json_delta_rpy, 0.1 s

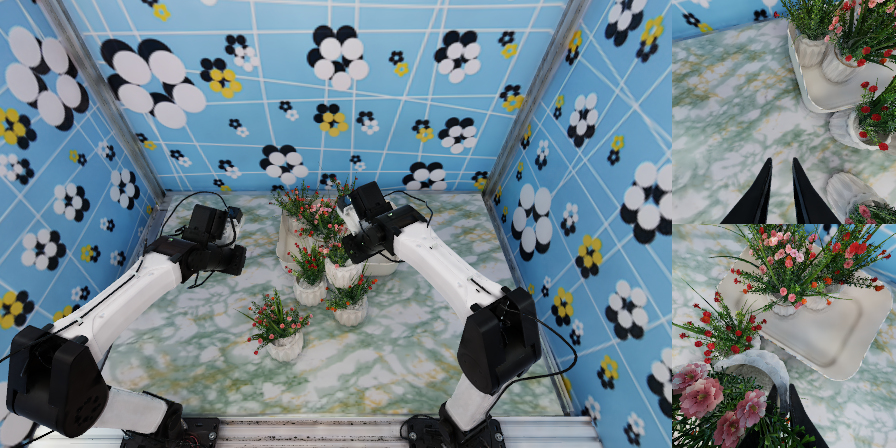R 370 -99 198, 42 25 -87, 52 -85 1, 12. L 358 196 173, 54 -13 -83, -25 -97 -1, 23. Camera -121 -57 882, 64 1 -77, 1 -100 -1

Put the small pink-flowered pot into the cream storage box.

{"right": {"position": {"x": 22.1, "y": -3.9, "z": -4.1}, "rotation": {"roll": 0.0, "pitch": 0.0, "yaw": -2.0}, "grip": 0.00}, "left": {"position": {"x": -7.5, "y": 11.0, "z": -5.8}, "rotation": {"roll": 0.2, "pitch": 0.3, "yaw": 1.3}}}
